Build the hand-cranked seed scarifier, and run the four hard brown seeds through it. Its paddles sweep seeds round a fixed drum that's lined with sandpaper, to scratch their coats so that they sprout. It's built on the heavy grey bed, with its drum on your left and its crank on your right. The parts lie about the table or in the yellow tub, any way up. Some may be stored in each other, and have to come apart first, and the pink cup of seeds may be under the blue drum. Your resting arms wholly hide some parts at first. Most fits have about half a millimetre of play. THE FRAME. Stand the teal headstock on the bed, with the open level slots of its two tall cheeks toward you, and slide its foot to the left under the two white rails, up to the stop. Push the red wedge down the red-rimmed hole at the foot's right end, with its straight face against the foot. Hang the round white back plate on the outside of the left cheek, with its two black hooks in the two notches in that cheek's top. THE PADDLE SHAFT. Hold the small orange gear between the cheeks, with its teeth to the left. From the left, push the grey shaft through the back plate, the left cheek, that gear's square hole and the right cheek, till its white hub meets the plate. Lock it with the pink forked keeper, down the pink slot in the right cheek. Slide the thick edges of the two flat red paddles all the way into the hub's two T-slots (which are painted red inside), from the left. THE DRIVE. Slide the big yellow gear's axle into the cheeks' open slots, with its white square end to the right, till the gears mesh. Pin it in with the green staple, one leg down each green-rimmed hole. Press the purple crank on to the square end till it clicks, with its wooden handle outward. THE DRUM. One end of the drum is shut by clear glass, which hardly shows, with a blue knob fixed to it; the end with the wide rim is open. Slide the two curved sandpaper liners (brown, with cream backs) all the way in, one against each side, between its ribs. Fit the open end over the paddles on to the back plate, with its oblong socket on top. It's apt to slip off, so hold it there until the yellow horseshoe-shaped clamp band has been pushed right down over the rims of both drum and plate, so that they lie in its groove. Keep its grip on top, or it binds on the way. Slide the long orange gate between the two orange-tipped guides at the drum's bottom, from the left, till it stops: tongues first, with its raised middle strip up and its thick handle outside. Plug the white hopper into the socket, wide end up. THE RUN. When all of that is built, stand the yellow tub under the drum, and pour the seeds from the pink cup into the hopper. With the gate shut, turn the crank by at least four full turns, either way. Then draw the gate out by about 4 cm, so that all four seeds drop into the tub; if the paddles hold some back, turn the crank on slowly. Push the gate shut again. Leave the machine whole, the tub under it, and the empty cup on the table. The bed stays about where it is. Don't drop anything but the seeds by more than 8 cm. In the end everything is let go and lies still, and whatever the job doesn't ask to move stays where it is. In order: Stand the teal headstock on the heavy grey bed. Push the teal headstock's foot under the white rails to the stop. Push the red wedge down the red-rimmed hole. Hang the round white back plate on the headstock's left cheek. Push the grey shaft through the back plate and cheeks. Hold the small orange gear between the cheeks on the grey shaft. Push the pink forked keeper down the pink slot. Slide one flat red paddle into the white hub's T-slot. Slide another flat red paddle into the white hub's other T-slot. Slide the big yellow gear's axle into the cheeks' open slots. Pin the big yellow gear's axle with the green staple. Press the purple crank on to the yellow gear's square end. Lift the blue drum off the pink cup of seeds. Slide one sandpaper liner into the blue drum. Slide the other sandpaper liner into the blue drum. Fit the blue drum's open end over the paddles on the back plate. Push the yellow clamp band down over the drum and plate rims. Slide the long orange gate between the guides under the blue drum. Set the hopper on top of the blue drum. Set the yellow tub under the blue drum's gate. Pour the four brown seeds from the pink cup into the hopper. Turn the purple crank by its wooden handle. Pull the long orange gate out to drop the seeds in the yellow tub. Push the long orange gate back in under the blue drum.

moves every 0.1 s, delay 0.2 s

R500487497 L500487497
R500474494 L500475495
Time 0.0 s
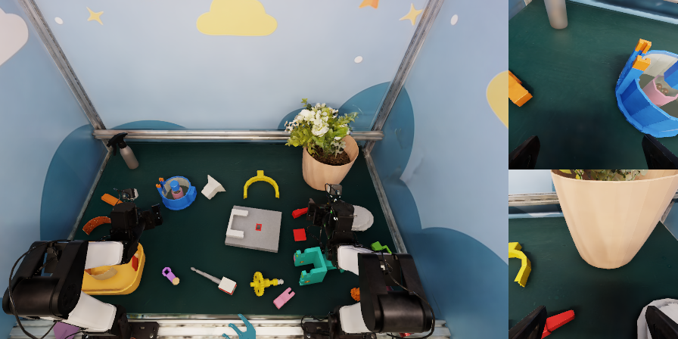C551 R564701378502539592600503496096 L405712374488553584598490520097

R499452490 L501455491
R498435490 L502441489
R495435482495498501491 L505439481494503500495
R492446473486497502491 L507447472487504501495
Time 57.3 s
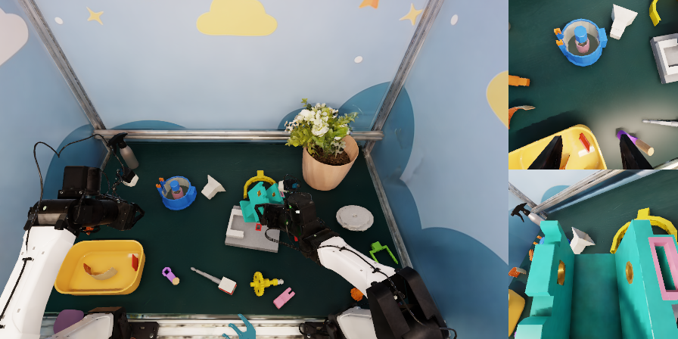C551 R511690364444547569580553529074 L416669347518583553594500467055

L484509493489495504500
L484509493490495504500
L485509494490495503500
L485509493490495503500
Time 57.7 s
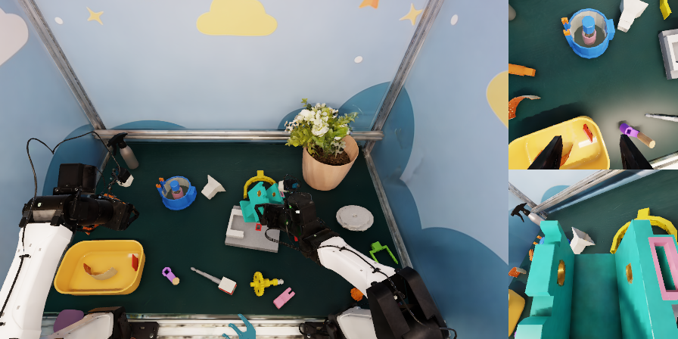C551 R511690364444547569580553529074 L413668345514586549596501471055

L488509494491496503500
L491510495492497502500
L493511495493498502500
L494511496493498502500
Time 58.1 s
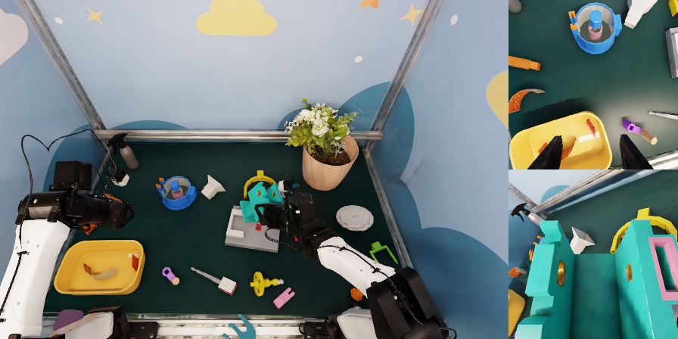C551 R511690364444547569580553529074 L411667344512587547596501474055

L494510497493498502500
L494510497493498501500
L495508498494499501500
L496505498497499501500
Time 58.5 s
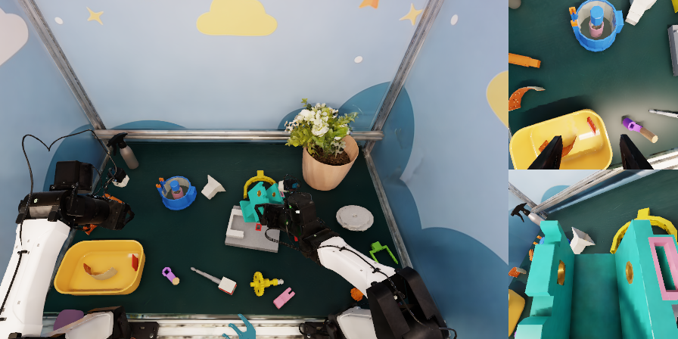C551 R511690364444547569580553529074 L410668344511588546597502474055

L499502498
L500500499
hold
hold
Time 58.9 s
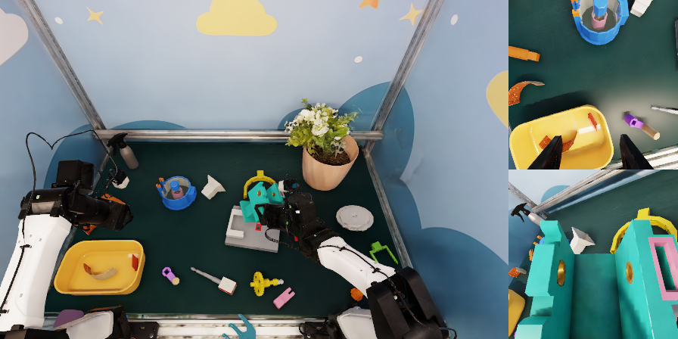C551 R511690364444547569580553529074 L409670343509590542597501475055

hold
R499491500
R499481500
R497479499497503498490
R493477499495506496490
R489477499494510494490
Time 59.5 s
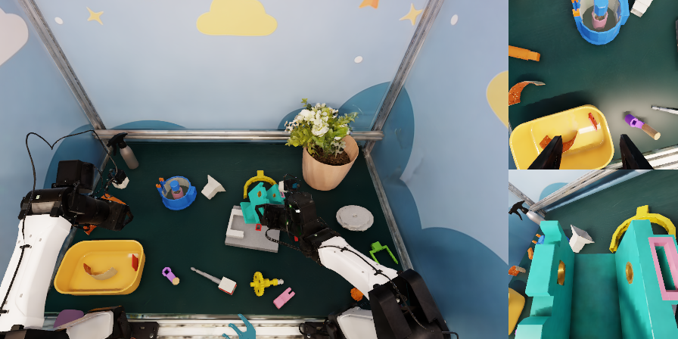C551 R512690363445550567581553527074 L409670343509590542597502475055

R488477500493513492490
R489476502495515491490
R489476505496517490490
R491478506499518488490
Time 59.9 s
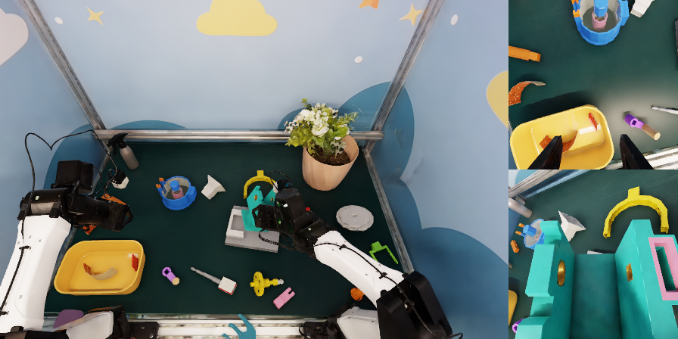C551 R509689359456565562588545515074 L409670343509590542597502475055

R491478506501518487490
R492478506504518486490
R492477506507518485490
R491475507511517485490
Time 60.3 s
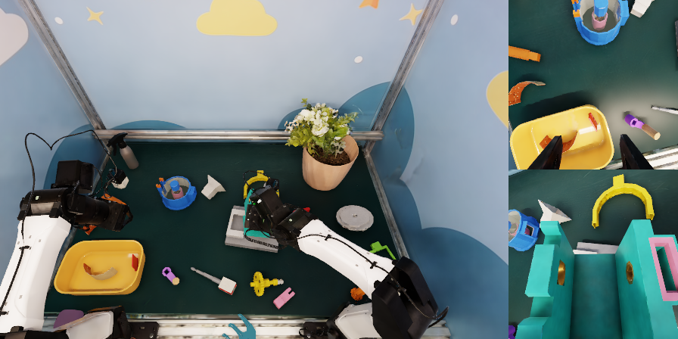C551 R505689355476577559596529502074 L409670343509590542597502475055

R490472509515516485490
R489474512519514487490
R488475514521513490490
R490475517520511495490
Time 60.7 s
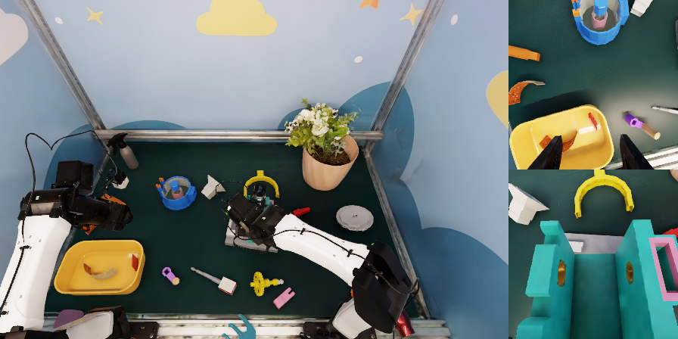C551 R503690351500581558600505494074 L409670343509590542597502475055

R491477519518509501490
R491477521517507505490
R489478521516505507490
R488482520515504507490
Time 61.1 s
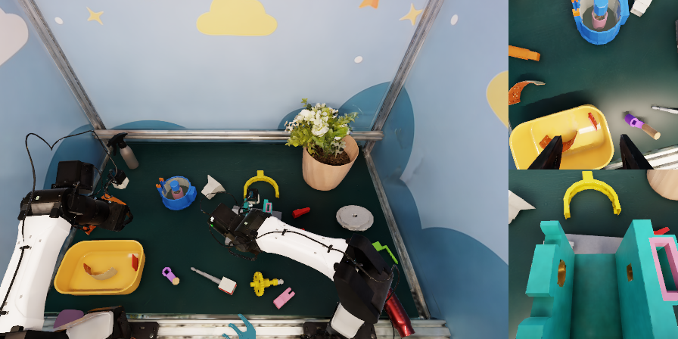C551 R503692350513577562599492489074 L409670343509590542597502475055

R487486519515504507490
R488488518514504506490
R487487519514504506490
R486484518514503507490
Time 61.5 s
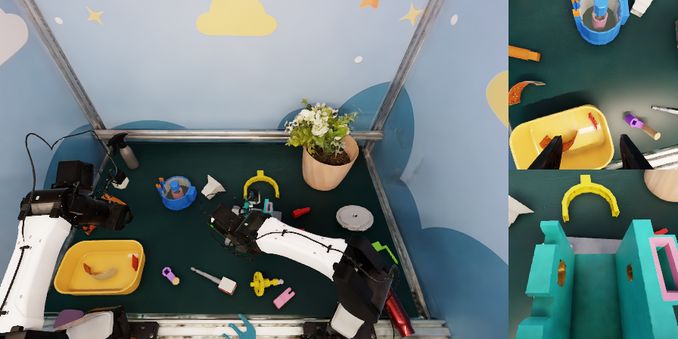C551 R504693350514576563599492487074 L409670343509590542597502475055

R487484517513503507490
R487484516512503507490
R487483515512502506490
R488483515511502506490
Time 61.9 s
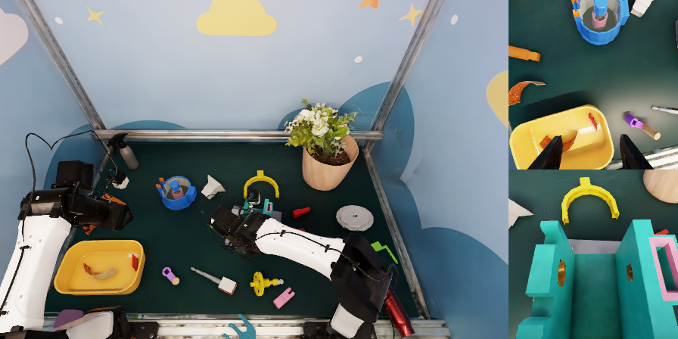C551 R503694351514575565599493486074 L409670343509590542597502475055

R488483515511502506490
R488484515511502506490
R490485513510502505490
R491488510508502505490
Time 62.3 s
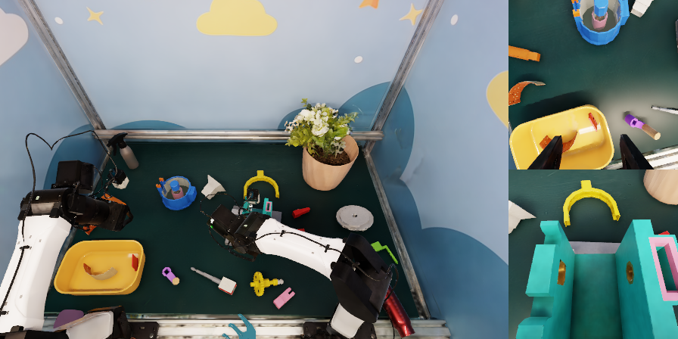C551 R503693352514573567599494486074 L409670343509590542597502475055

R494490507505501504490
R496493505503501503490
R497495503
R498496501
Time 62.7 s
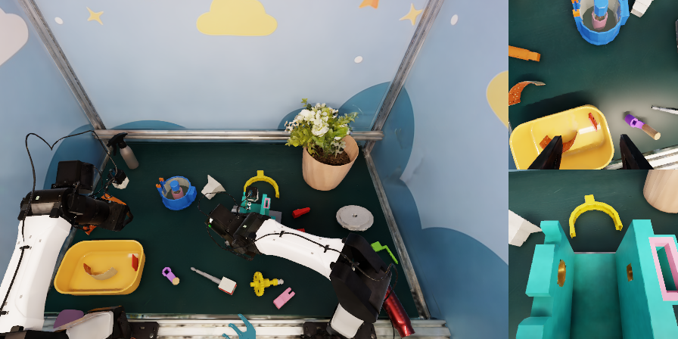C551 R501691354513569571599498484074 L409670343509590542597502475055

R499498501
hold
hold
hold
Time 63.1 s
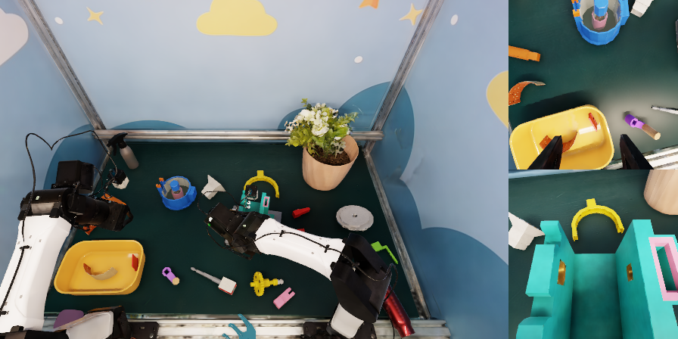C551 R500690355512568572599500484074 L409670343509590542597502475055

R499504499
R499507499498500500490
R498509499
R498511498
R498511498
R499511498
R500510497
R501510496
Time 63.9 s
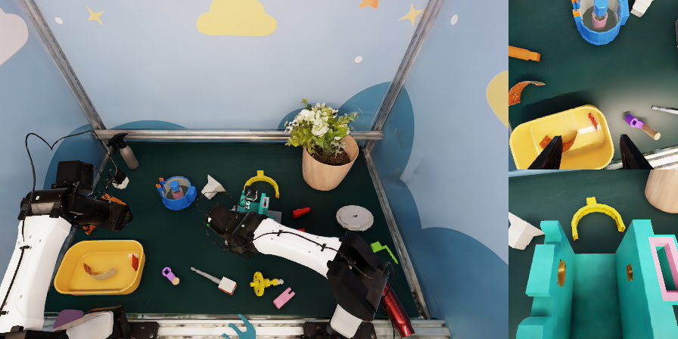C551 R499691356512568572599500483074 L409670343509590542597502475055

R502511496497499499490
R503511495497499499490
R503511495497499499490
R503510496497499499490
